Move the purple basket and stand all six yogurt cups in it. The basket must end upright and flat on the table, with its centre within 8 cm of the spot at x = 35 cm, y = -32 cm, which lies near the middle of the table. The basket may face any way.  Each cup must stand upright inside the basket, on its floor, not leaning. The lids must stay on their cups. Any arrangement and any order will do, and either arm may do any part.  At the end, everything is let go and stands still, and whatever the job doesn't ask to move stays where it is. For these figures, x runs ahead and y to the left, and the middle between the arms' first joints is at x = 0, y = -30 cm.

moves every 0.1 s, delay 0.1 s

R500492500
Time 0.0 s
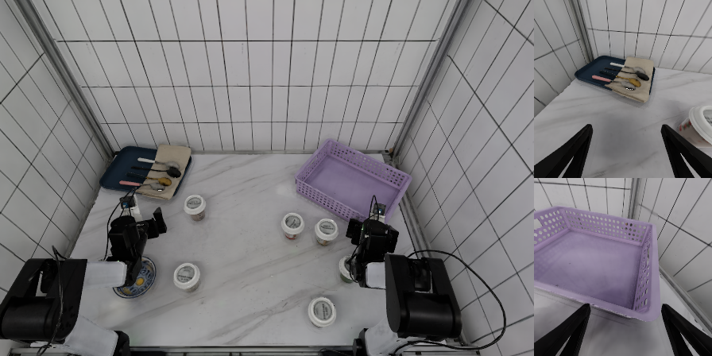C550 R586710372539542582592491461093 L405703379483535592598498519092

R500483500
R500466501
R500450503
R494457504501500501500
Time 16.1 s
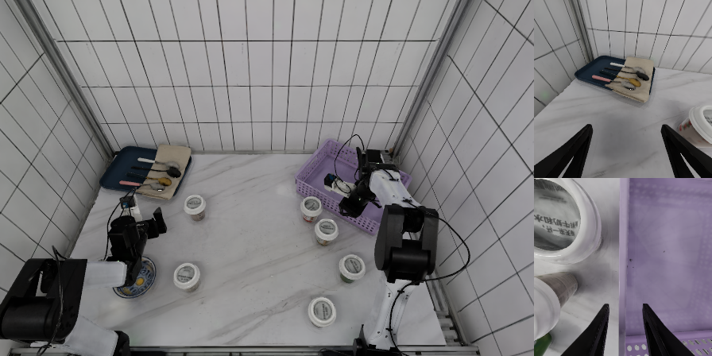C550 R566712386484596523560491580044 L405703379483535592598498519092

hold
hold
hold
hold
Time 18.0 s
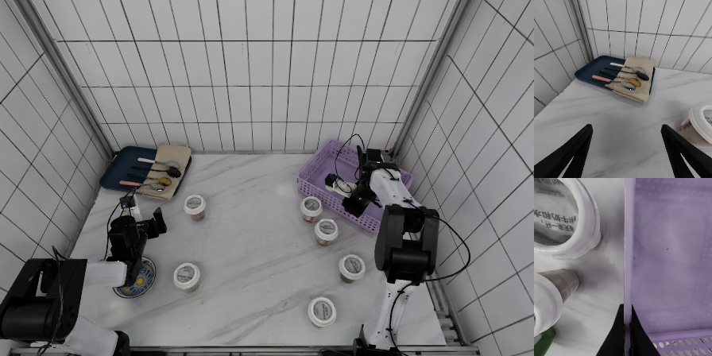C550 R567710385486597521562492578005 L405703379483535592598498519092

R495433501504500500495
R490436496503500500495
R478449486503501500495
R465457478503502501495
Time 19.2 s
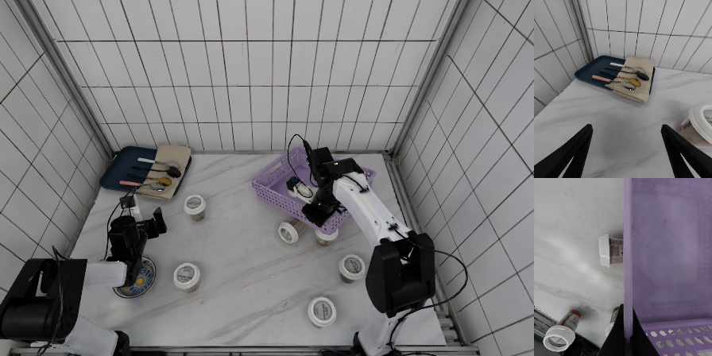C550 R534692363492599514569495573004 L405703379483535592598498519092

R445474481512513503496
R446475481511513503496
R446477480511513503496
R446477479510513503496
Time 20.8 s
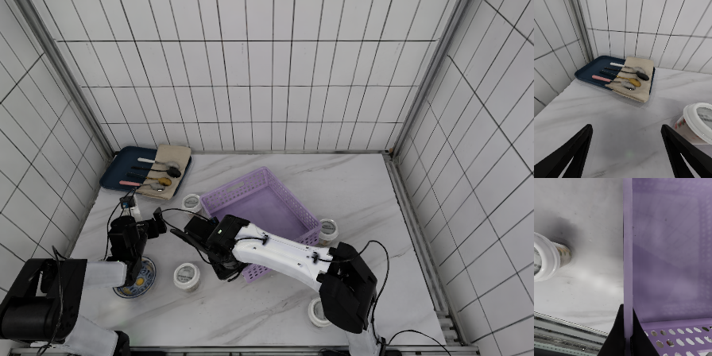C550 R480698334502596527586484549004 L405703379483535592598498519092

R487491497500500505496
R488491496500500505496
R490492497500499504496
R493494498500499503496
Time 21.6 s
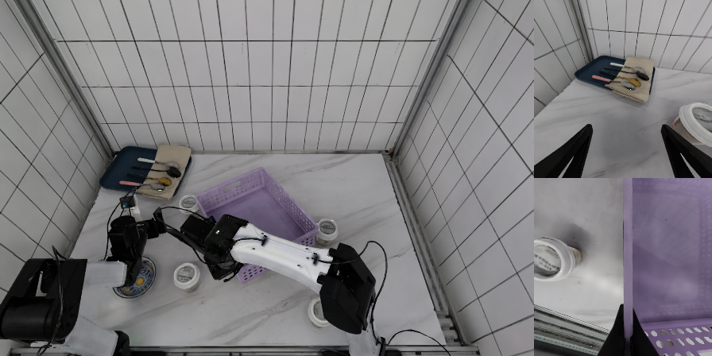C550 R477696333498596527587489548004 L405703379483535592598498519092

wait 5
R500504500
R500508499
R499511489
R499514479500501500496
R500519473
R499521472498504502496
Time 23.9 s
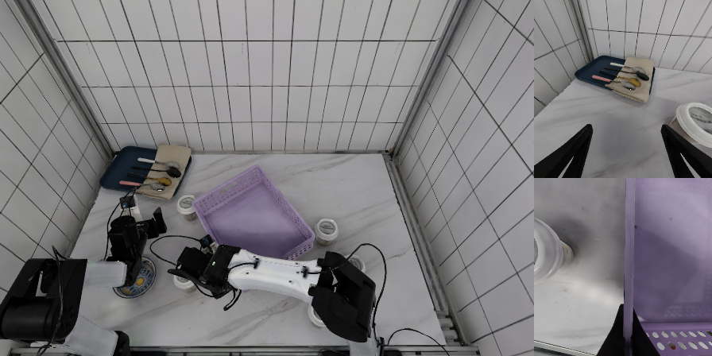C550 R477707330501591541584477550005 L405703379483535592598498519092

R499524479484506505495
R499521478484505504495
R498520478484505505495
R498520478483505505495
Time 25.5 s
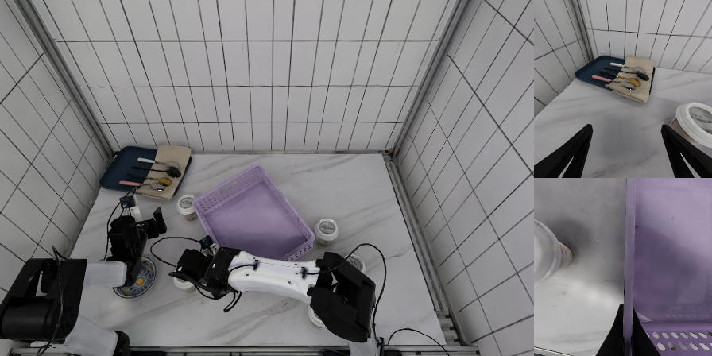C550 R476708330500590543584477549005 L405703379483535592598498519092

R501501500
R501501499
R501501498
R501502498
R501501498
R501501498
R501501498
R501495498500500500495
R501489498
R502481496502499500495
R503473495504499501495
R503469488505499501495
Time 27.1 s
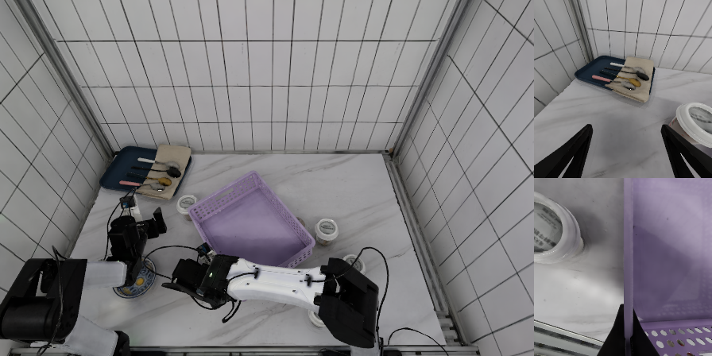C550 R475705321499592540583478551004 L405703379483535592598498519092

R479478483509501501496
R486482496511501498496
R493483504513501496496
R500481512513500496496
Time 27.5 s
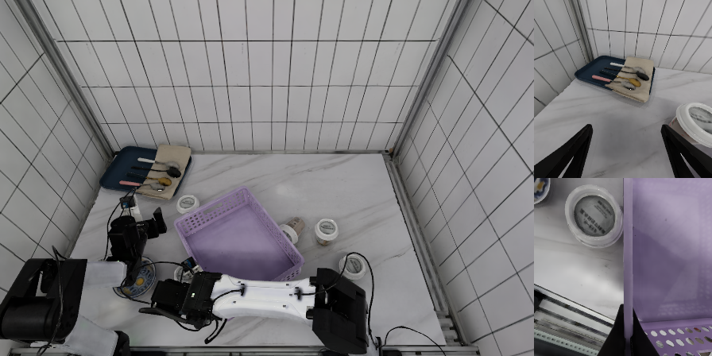C550 R467704311495593536585485551004 L405703379483535592598498519092

R503479515514499496496
R504479516514498496496
R503479516514498497496
R503479516514497497496
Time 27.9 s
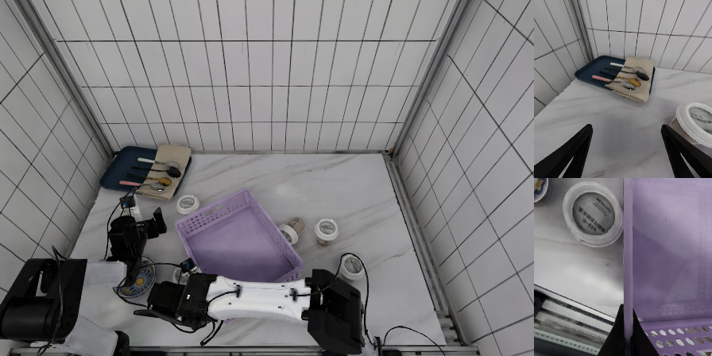C550 R466704310497594535586484549004 L405703379483535592598498519092

R504480516514497497496
R503481516514497497496
R504483517514498497496
R503485517513499498496
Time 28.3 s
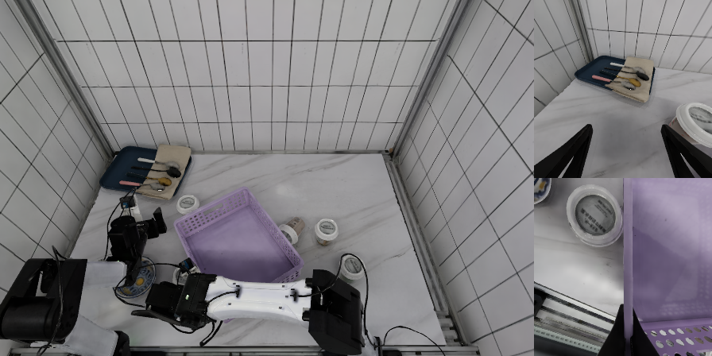C550 R466702310497593536585483550004 L405703379483535592598498519092

R504488516512500498496
R503491514510500499496
R503492511508500500496
R502494508506501500496
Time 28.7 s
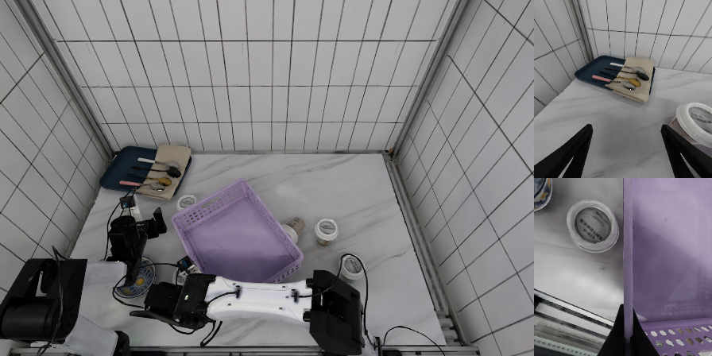C550 R467700312499590543584477550004 L405703379483535592598498519092

R501495505504501501496
R501497502
R501498500
R501498499
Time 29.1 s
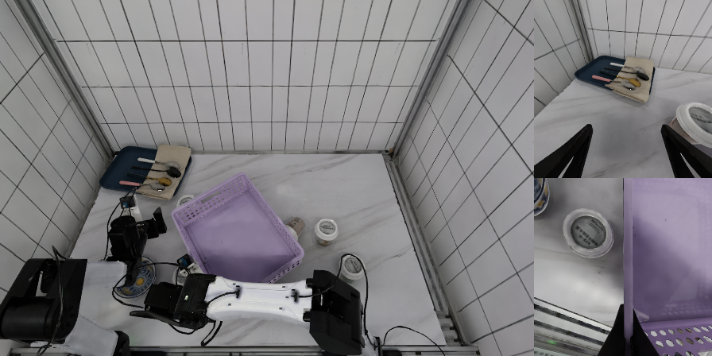C550 R467699314499588547583475549004 L405703379483535592598498519092

hold
hold
R501503499
R500504499
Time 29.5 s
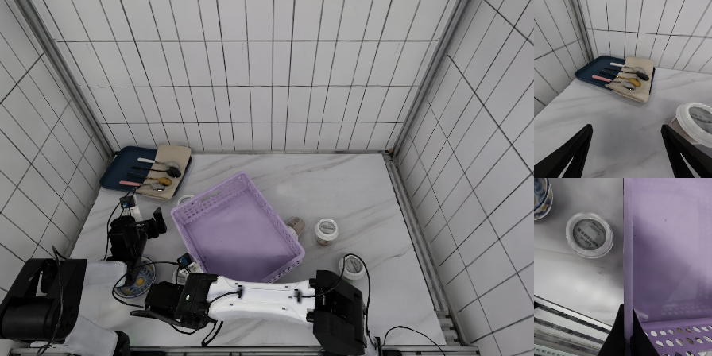C550 R468698314499588547584475549004 L405703379483535592598498519092

R499502499
hold
hold
hold
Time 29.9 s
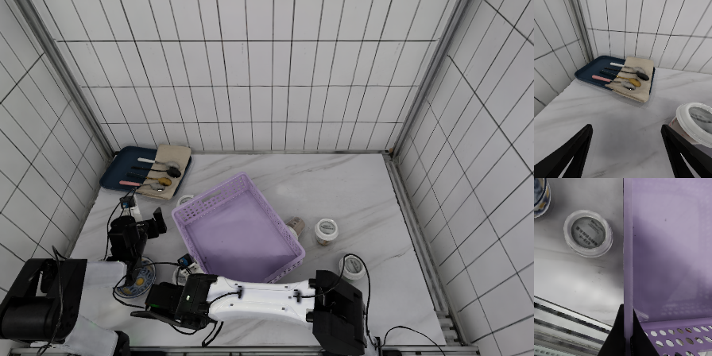C550 R468699314499588547584475549004 L405703379483535592598498519092

R500503500498500502496
R500505500496500505496
R501511500494500507496
R501514501493500510496
R497521500493499511496
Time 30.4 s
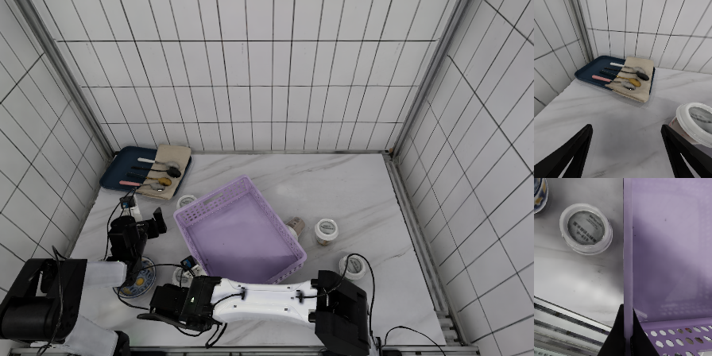C550 R469701314497589546584477549004 L405703379483535592598498519092

R495528501494499510496
R491531500495498508496
R488532499496498506496
R487525500497497505496
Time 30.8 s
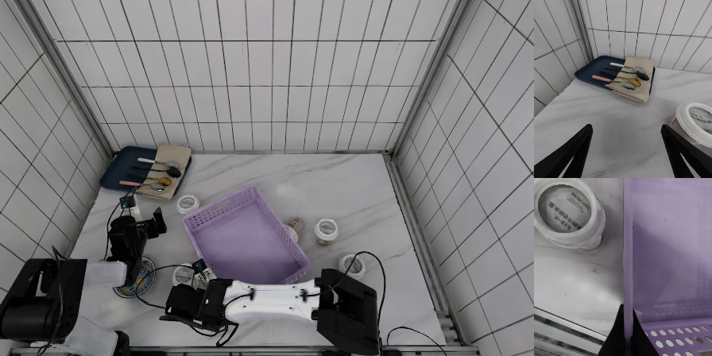C550 R471710314492590543586484548004 L405703379483535592598498519092

R489523500497498504496
R492521500497498502496
R494519499497498500496
R495516499496498499496
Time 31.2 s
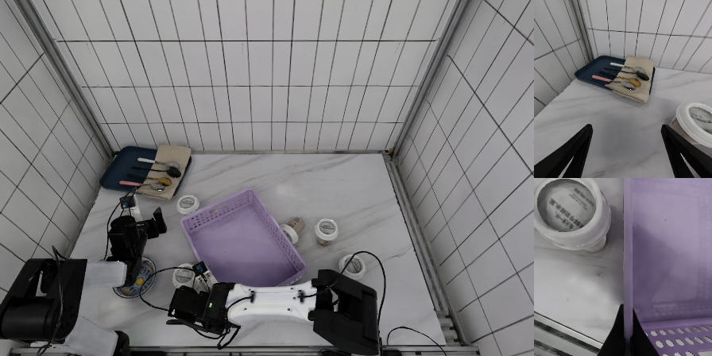C550 R469713314488589543587489548004 L405703379483535592598498519092

R497515499496498499496
R498514499496498498496
R498514499497498498496
R499514499497498498496
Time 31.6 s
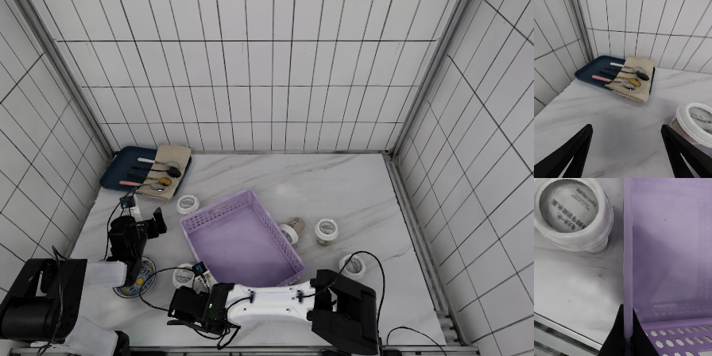C550 R468714314487589543587490549004 L405703379483535592598498519092

R499512499497498498496
R500508499498498498496
R500505499
R500505499
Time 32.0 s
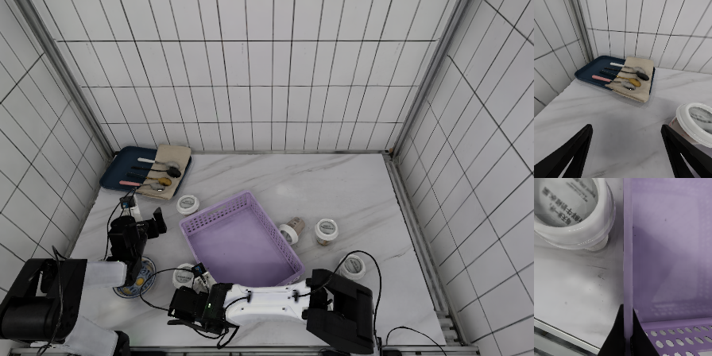C550 R468716314487590542586489550004 L405703379483535592598498519092

R500504498
R500504498
R501504498
R500504498
R501504498
R501504498
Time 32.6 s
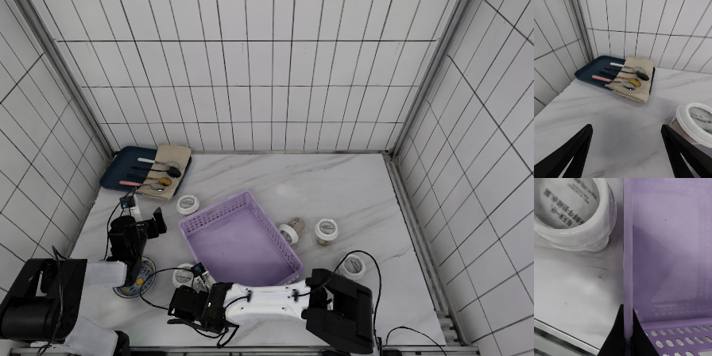C550 R468716314487590542586489550004 L405703379483535592598498519092

R502504498
R502504497
R502504497498500499540
R502503497498500499540
R502501498499501500540
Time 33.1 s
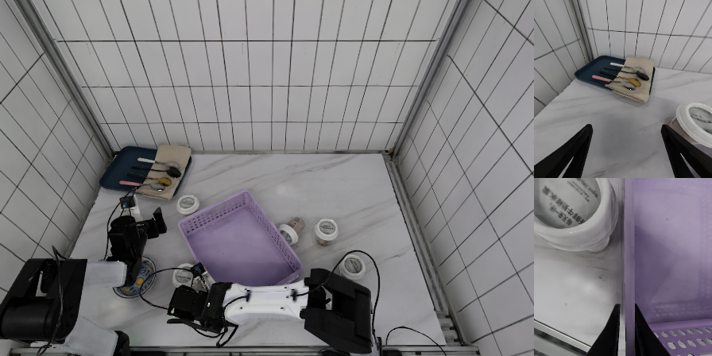C550 R468718314488590541585489551030 L405703379483535592598498519092

R501494499500501501540
R502485500501501501540
R502477501501501501523
R500456502501501502507
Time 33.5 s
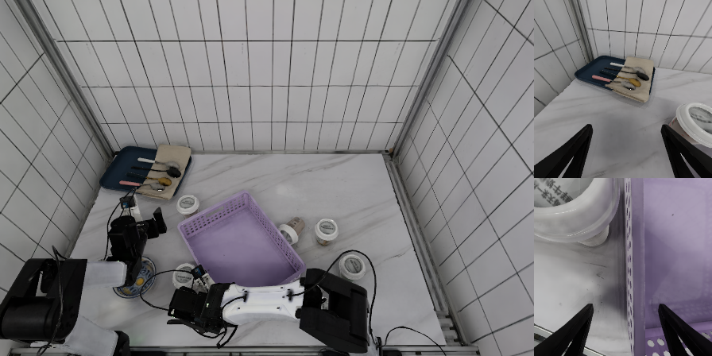C550 R469719313490591539585487551087 L405703379483535592598498519092

R497436503502501504500
R494429503502501506500
R498433502502501505500
R506455502501501502500
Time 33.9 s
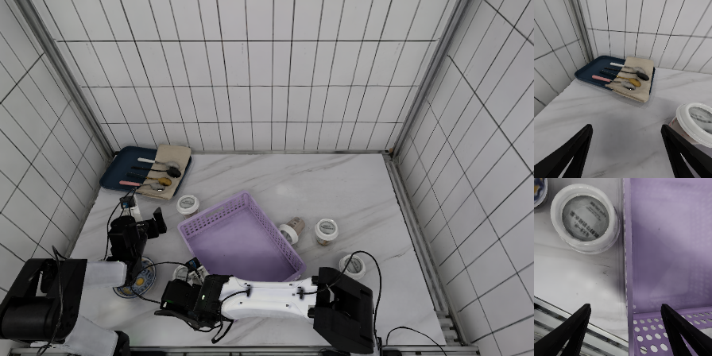C550 R467706314489591539585489551091 L405703379483535592598498519092

R512473504
R524483512500502501500
R532484521499503503500
R547484532498504504500
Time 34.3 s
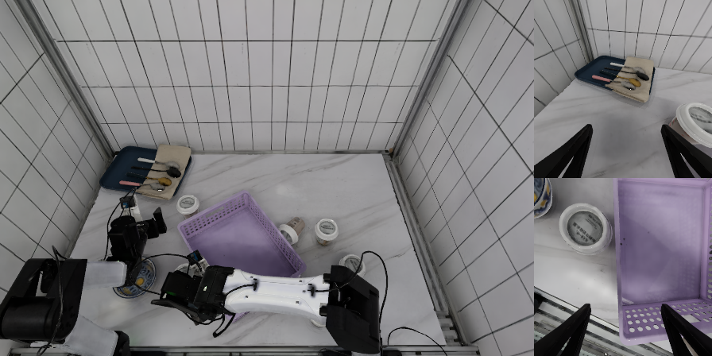C550 R471701316492592538586487550091 L405703379483535592598498519092

R554483539498503505500
R559485544498502506500
R560486545498501506500
R558487545498499506500
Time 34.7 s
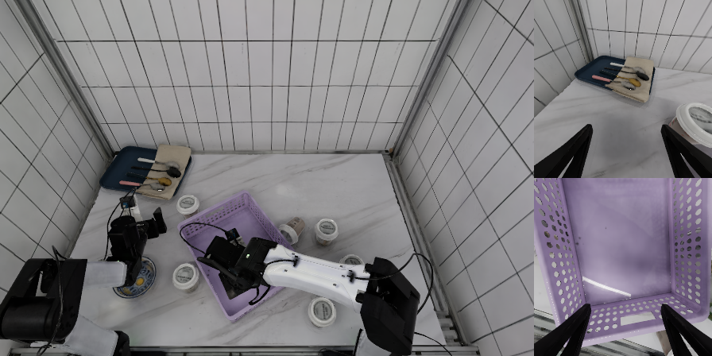C550 R493700329495594533590489542091 L405703379483535592598498519092

R557488545498498505500
R557490545498497505500
R558491545498496505500
R559491544498495505500
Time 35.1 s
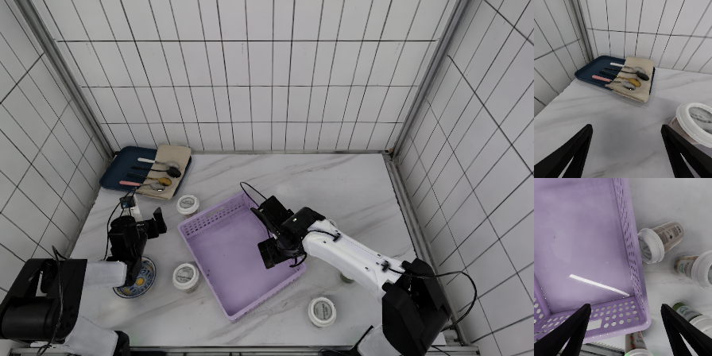C550 R516699345496596527593494535091 L405703379483535592598498519092

R558490544499494504500
R551489543499494504500
R545490542499494503500
R533492531499493503500
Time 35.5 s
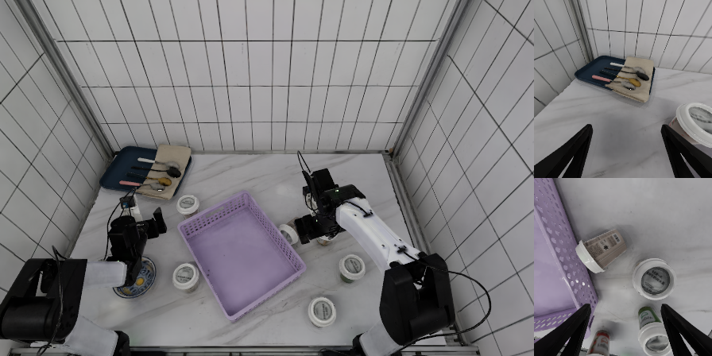C550 R540699359495597523595498531091 L405703379483535592598498519092

R523492522500493502500
R509493512501494502500
R500495507502495502500
R496495504502496502500
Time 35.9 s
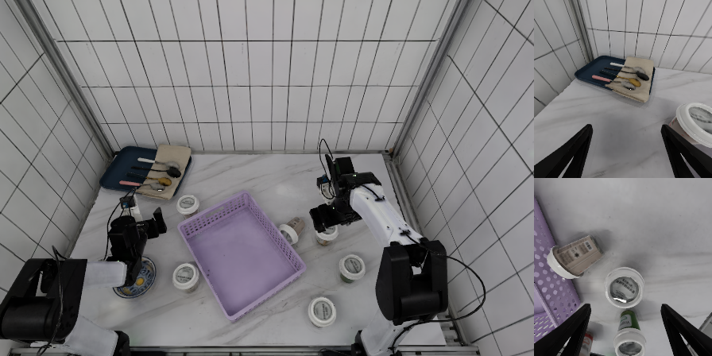C550 R549699365494598520594499533091 L405703379483535592598498519092

R496494504502498502500
R497494504502498501500
R497494505
R498494505503499501500
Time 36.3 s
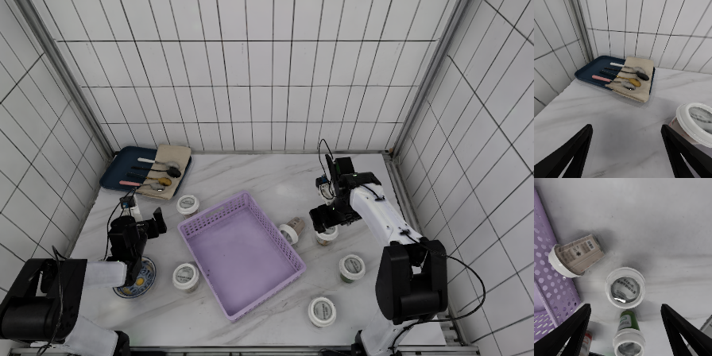C550 R548699365493598520594500535091 L405703379483535592598498519092

R498494505503499501500
R498493505503500501500
R498493505503500501500
R498495504
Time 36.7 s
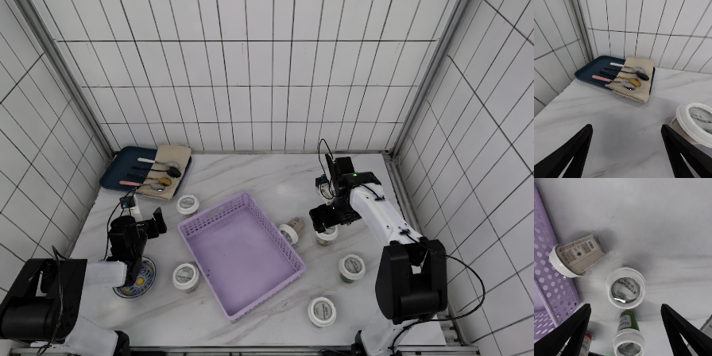C550 R548699366492598520593500536091 L405703379483535592598498519092

R499497502
R499498501
R499498501
R499498501
hold
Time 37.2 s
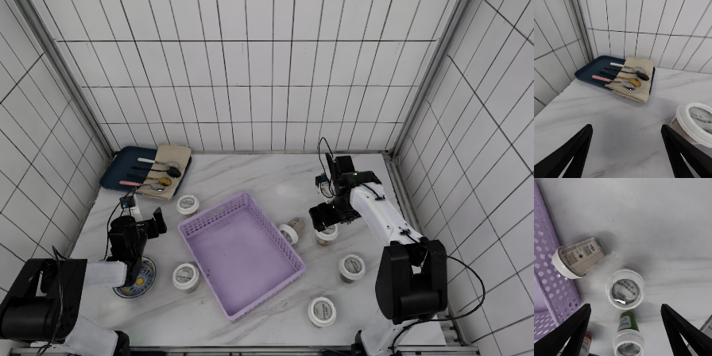C550 R548698366492597521593500536091 L405703379483535592598498519092

hold
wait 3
R499508500
R499517500
R499529500
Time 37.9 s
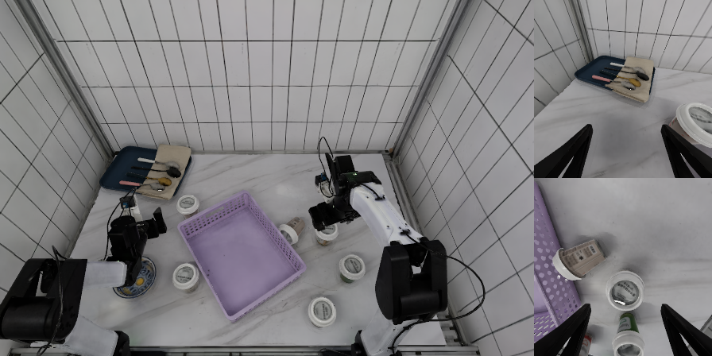C550 R548699367492597522593500536091 L405703379483535592598498519092

R500538498
R500536500
R500533502
R500526503
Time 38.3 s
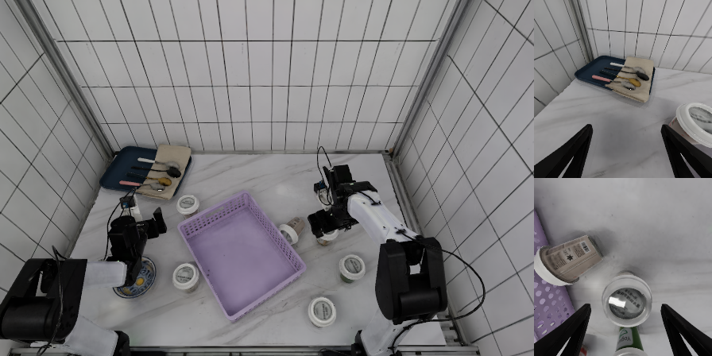C550 R548706366492597523593500536091 L405703379483535592598498519092

R500523501
R500520499
R501517497496500500500
R501516496496500500500
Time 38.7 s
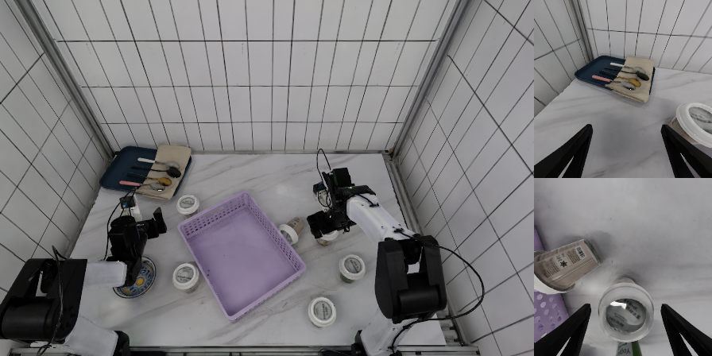C550 R547709368491596526593499536091 L405703379483535592598498519092

R501516495495500499500
R501517494495500499500
R502517494495500499500
R502514494495500499500
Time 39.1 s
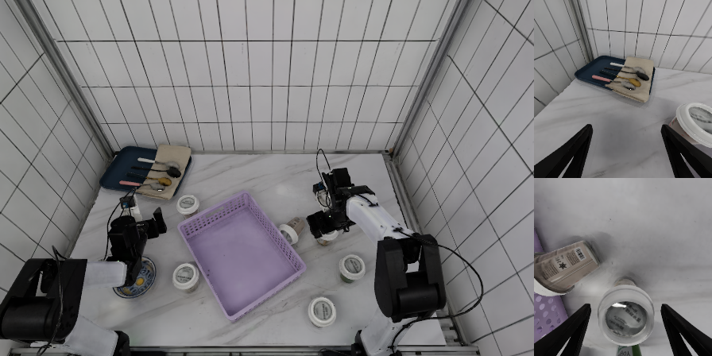C550 R547710368491596525593499536091 L405703379483535592598498519092

R501508496
R501502499
hold
hold
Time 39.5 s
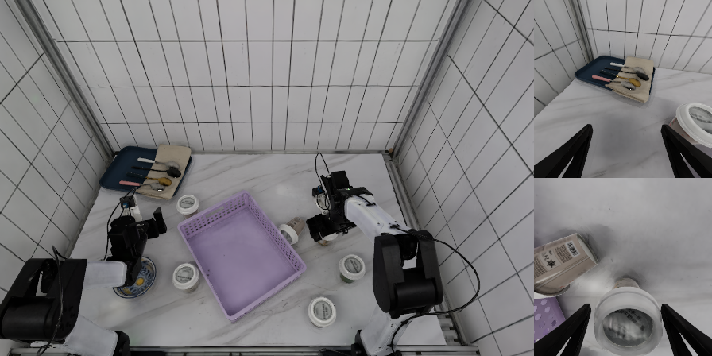C550 R547713367491597522593500536091 L405703379483535592598498519092

R501500499500500500495 L500496500
R501499499500500500495 L501491500
R501499499500501500490 L504483502496498499500
R501499499500500500490 L508474504494497499500
R501499499500500500490 L513477508488494498500
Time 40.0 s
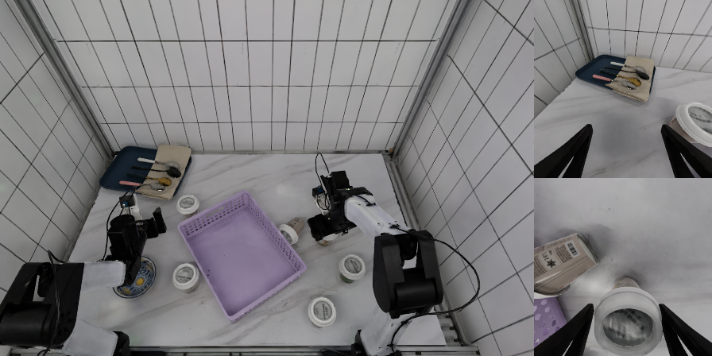C550 R547713367491597522593500536081 L406700379483536592598498519092

R500499499500500500490 L517492506482492497500
R500492499500500500490 L520510503472489495500
R500485499500500500490 L521521500466487494500
R493465495500499500490 L522526499463485493500
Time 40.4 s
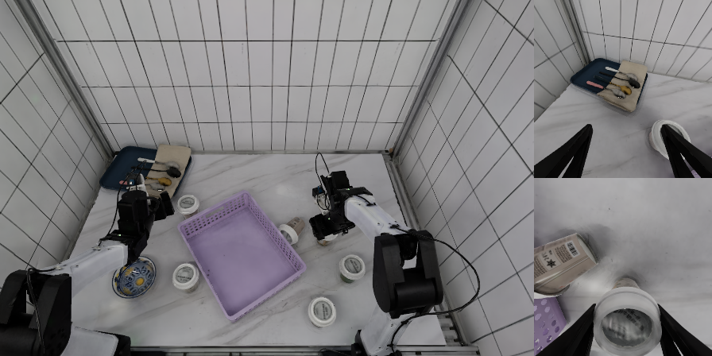C550 R547713367491597522593500536071 L414690386482546587597495523092

R486446492501498500495 L521528495461484493500
R470429485503495501495 L521529491460483492500
R458421476504494501495 L521526488460482492500
R447436461503492500505 L519524485462483492500
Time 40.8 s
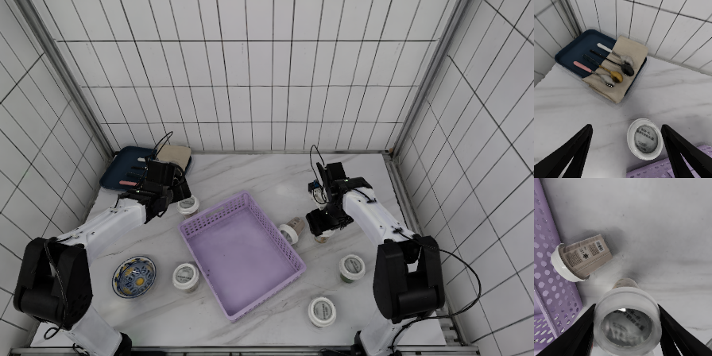C550 R541701364490598520591501541071 L425692393479571567593494535092

R442454452501492500500 L518522482464485492500
R440475448499492499500 L514521477468488493500
R439484451500493499500 L512519476471490494500
R438487456502494500500 L508517475477493496500
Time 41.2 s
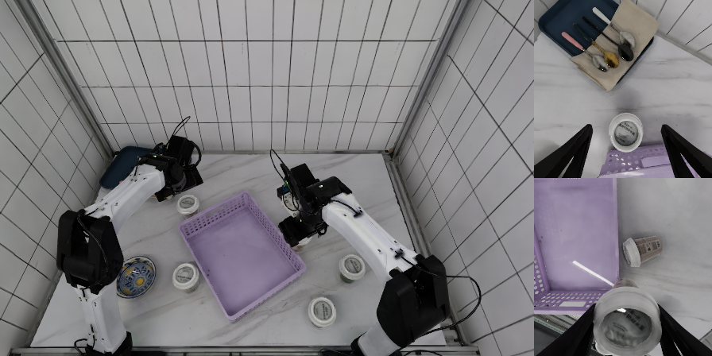C550 R520689348487598517584501555071 L432694397480587545588496548092

R437486459504495501500 L505516477482495497500
R439486463504496502500 L501514478486497499500
R439488466504496502500 L500510483490498500500
R448492474503498501500 L500508488492498501500
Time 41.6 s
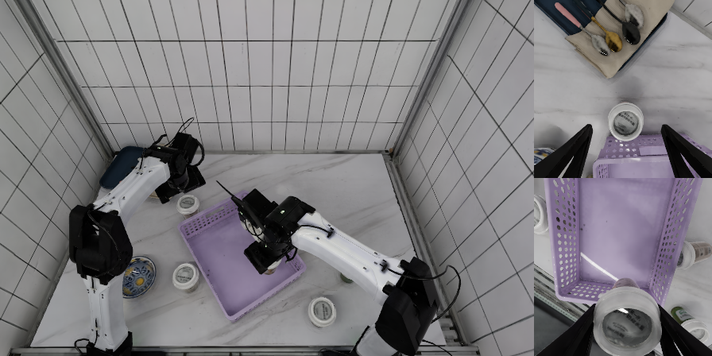C550 R501688334486598515576501565071 L433696394482593533585498552092

R457494479503499501500 L500507490494499501500
R472492490504501501500 L500507492494499501500
R483491497504502502500 L500506492495500501500
R491491502504503502500 L500504495497500501500
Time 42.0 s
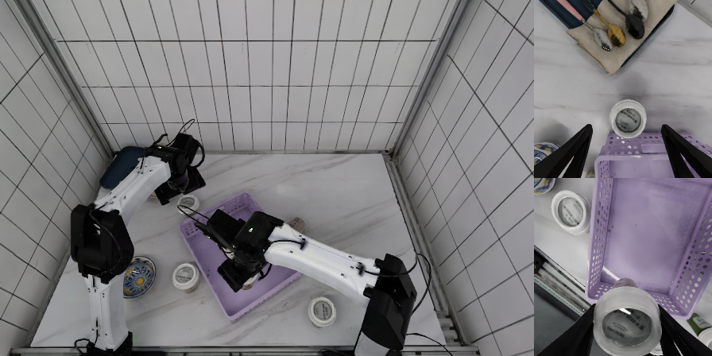C550 R486688323485598514572501570071 L433697392481594529585500553092

R494491504504503502500 L500502497
R494492505504502501500
R494492504503501501500
R494492504503501502500
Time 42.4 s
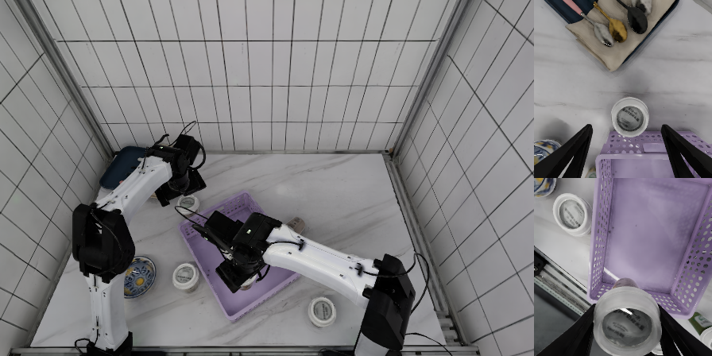C550 R485688323485598514573501568071 L434698391481594527585502553092

R494492504503501502500
R495493504503501502500
R496494503
R498498502
